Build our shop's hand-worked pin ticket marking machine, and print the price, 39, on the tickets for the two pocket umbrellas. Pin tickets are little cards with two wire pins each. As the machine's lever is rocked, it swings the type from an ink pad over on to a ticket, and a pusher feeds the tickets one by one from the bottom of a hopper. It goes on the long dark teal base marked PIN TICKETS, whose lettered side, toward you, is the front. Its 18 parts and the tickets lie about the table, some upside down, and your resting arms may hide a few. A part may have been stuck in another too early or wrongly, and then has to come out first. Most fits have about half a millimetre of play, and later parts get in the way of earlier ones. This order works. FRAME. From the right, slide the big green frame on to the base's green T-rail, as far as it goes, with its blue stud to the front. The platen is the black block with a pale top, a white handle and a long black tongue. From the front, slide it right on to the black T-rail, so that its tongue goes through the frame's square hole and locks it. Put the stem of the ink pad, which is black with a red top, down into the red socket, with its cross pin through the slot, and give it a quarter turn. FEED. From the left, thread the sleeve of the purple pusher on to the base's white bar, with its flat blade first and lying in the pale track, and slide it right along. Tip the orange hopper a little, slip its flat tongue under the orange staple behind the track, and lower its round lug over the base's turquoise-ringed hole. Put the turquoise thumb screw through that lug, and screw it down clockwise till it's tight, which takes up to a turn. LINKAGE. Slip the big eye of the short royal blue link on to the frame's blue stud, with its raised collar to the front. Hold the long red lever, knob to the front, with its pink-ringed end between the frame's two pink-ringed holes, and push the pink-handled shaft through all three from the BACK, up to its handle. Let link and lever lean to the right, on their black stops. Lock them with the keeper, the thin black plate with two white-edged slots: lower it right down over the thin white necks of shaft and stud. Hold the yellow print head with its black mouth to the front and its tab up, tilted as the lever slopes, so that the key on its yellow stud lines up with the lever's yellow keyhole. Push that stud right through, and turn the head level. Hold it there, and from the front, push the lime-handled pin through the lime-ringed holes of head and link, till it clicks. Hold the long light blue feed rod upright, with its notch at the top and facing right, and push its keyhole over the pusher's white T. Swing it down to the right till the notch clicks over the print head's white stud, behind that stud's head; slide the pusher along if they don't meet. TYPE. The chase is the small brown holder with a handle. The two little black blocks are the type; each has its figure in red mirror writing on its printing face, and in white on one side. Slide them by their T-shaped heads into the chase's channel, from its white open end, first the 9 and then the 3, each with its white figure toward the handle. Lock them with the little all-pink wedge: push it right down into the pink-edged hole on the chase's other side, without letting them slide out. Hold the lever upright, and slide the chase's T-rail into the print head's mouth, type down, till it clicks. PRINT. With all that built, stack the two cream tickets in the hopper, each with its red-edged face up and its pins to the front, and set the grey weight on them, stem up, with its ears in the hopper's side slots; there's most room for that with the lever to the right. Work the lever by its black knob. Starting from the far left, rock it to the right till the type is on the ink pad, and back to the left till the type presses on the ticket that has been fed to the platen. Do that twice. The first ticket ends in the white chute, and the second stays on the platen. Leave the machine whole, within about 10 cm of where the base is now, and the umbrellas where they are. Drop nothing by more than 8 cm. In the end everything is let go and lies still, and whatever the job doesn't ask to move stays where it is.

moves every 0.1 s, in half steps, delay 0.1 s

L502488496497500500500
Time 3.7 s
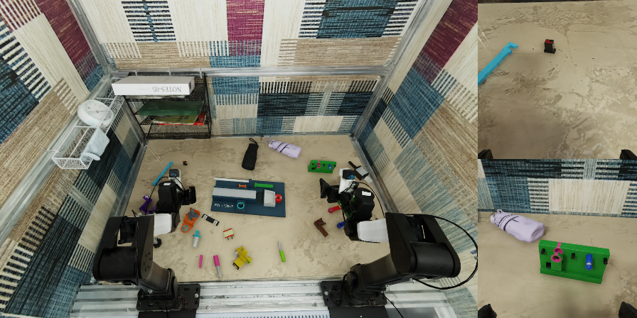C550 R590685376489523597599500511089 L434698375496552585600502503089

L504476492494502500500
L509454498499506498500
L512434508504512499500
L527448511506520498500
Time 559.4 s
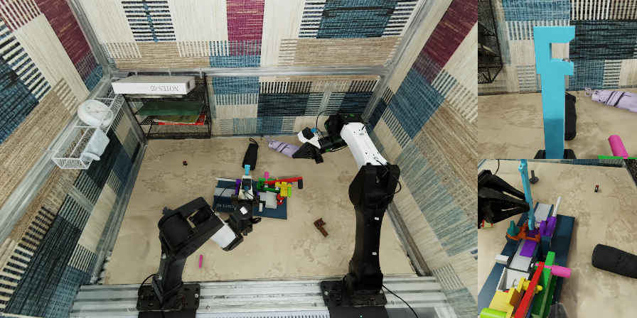C550 R548662386412547494492497600000 L503676370506497600600500494012

R501502486490500501500 L499510498
R500502487490500501500 L500510500
R500502487490500501500 L500510500
R498502486490500501500 L500510500
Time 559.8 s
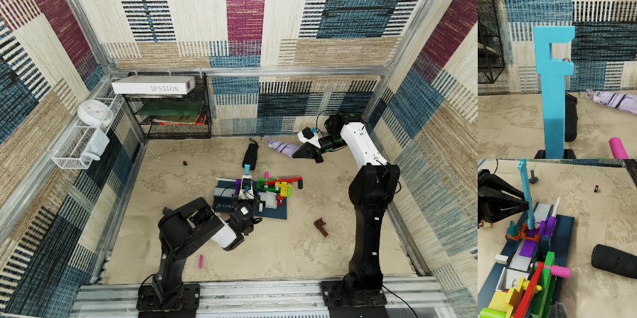C550 R548662386412548494492497600000 L502675370505497600600500495012

R500502487490500501500 L502510499
R500502487490500501500 L502510499
R500500487490500501500 L503510500
R500500487490500501500 L501510502
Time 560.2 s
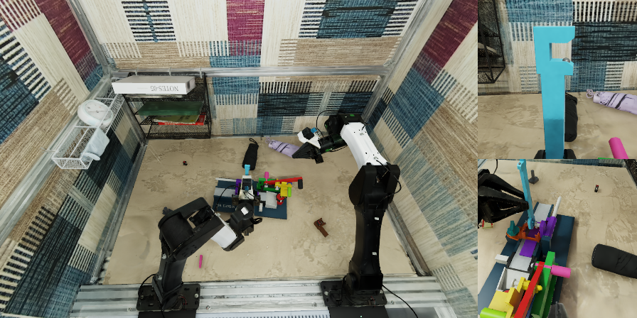C550 R548663386412547494492497600000 L503676369505497600600500495012

R500500487490500501500 L500508500
R500500487490500501500 L500504500
R500500487490500501500
R500498487490500501500
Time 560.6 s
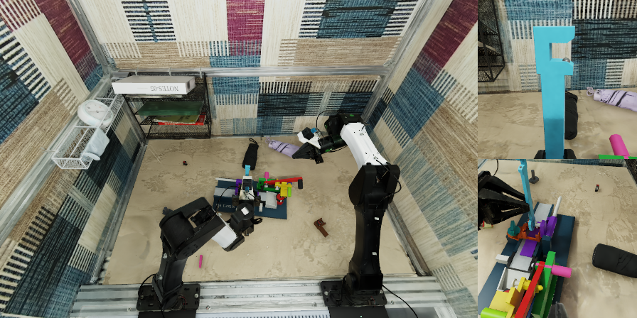C550 R548663386412547494492498600000 L503677370505498600600501495012

R500498487490500501500
R500498487492500499500
R500498487492500499500 L500502503500498500490
R501498489492500499500 L501502504498496501490
R501498489492500499500 L499502508
R501496489492500499500 L499500511
R501496489492500499500 L498500513
R501496489492500499500 L498500513
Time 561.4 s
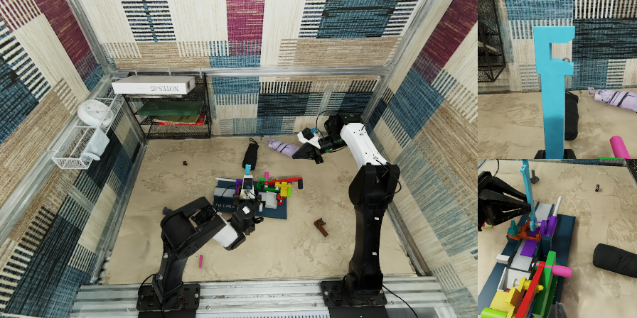C550 R548663386412547494492498600000 L503677370504498600600501496012

R501496489492500499500 L498502510
R500496487492500499500 L496500508
R500496487492500499500 L496502508
R500498487492500499500 L495500507
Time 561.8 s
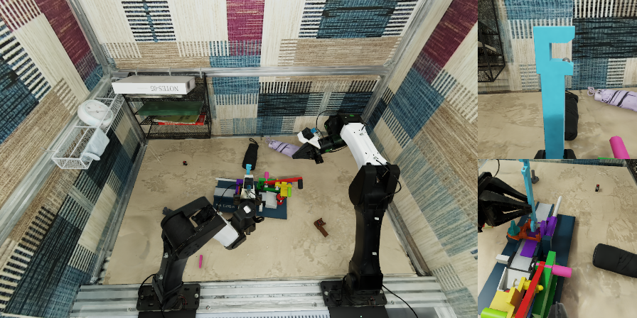C550 R548663386412547494492498600000 L504677371504498600600501497012

R501498489492500499500 L495500507
R501498489492500499500 L495500507
R501498489490500501500 L498500504
R500500487490500501500
R500500487490500501500
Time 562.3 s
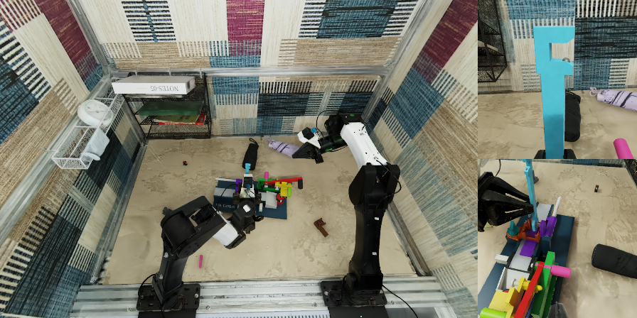C550 R548663386412548494492497600000 L503677372503498600600502497012

R500500487490500501500
R500500487490500501500
R500500487490500501500
R500500487490500501500
R500500487490500501500 L500500503500498500490
R500500487490500501500 L500500506501496502490
R500500487490500501500 L500500506
R500500487490500501500 L497500505
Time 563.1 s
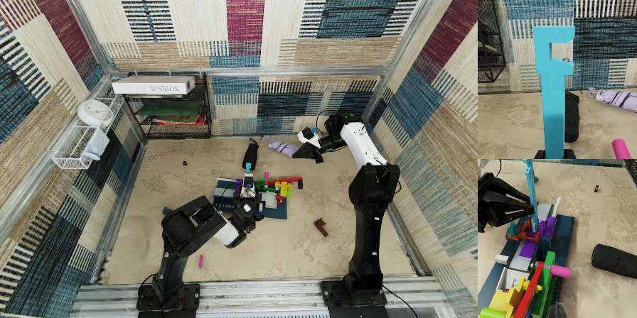C550 R548663386412548494492497600000 L504677372503498600600501497012

R500500487490500501500 L495500504499498498490
R500500487490500501500 L495500504499498496490
R500500487490500501500 L494500505499498493490
R500500487490500501500 L494498505499498493490
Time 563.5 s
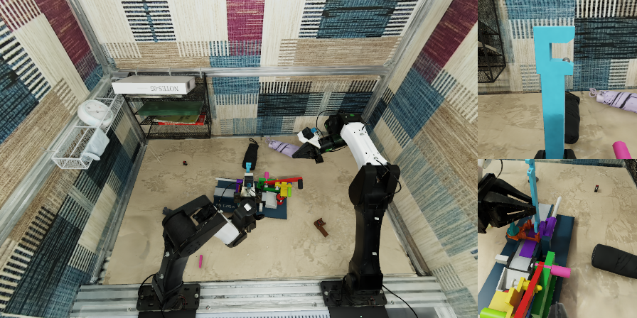C550 R548663386412548494492497600000 L503677373502498600600501498012

R500500487490500501500 L495498504
R500500487490500501500 L498498504500498500490
R500500487490500501500
R500500487490500501500
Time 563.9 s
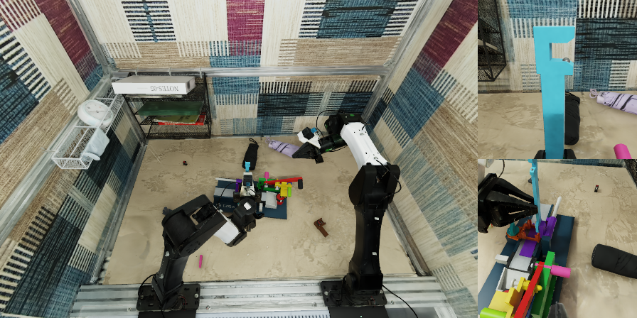C550 R548663386412548494492497600000 L503677374502498600600499498012

R500500487490500501500
R500500487490500501500
R500500487490500501500
R500500487490500501500
R500500487490500501500
R500500487490500501500
R500498487490500501500
R500498487490500501500
R500498487490500501500
R500498487490500501500
R500498487492500499500
R500498487492500499500 L502498499502498509490
R501498489492500499500 L506498498503498516490
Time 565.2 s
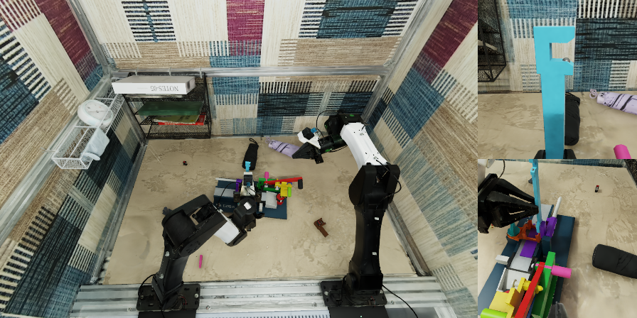C550 R548663386412547494492497600000 L503677374502498600600500498012

R502500487492500499500 L510498497502498521490
R501498489492500499500 L512498495504498523490
R500498487492500499500 L512498495505498525490
R500498487492500499500 L513498494505498525490
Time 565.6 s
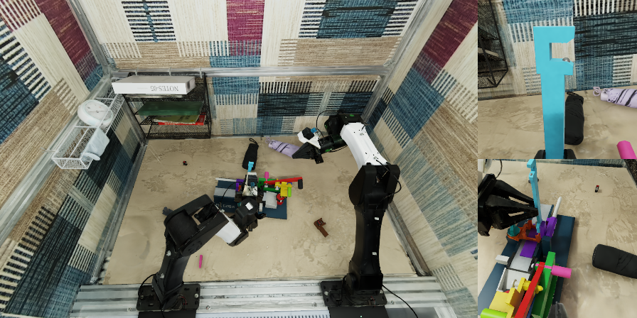C550 R548663386412547494492497600000 L505677374501498600599512499012

R501500489492500499500 L512498492505500525490
R501498489492500499500 L510498494505500525490
R501498489492500499500 L510498494505500525490
R500498487492500499500 L513500494505500525490
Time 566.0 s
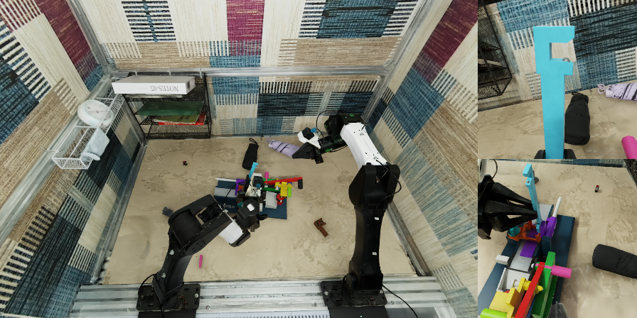C550 R548663386412547494492497600000 L506677373501496600597524500012

R500498487492500499500 L513500494505502525490
R501500489492500499500 L513500494505502525490
R502498487492500499500 L510500494505502525490
R501498489492500499500 L512500492504502526490
